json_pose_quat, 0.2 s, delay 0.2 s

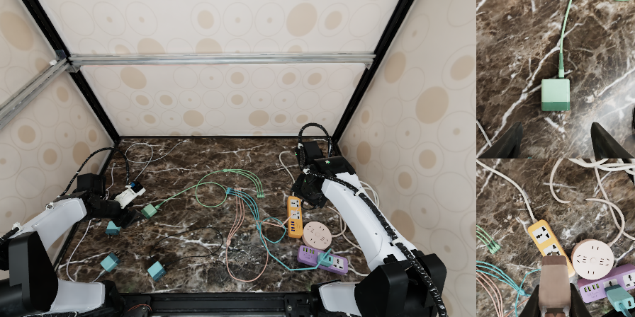R 289 -293 182, 27 -18 -95, -61 -80 -2, 26. L 296 313 73, 37 -34 -86, -69 -73 -1, 68. Camera -60 -58 798, 64 -1 -77, -1 -100 0
{"right": {"position": [0.289, -0.293, 0.182], "rotation": [0.042, 0.934, -0.317, 0.158], "gripper": 0.026}, "left": {"position": [0.296, 0.313, 0.073], "rotation": [0.092, 0.896, -0.358, 0.245], "gripper": 0.068}}

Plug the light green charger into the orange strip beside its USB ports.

{"right": {"position": [0.241, -0.319, 0.140], "rotation": [-0.040, 0.923, -0.369, -0.104], "gripper": 0.000}, "left": {"position": [0.290, 0.315, 0.077], "rotation": [0.096, 0.903, -0.349, 0.230], "gripper": 0.070}}
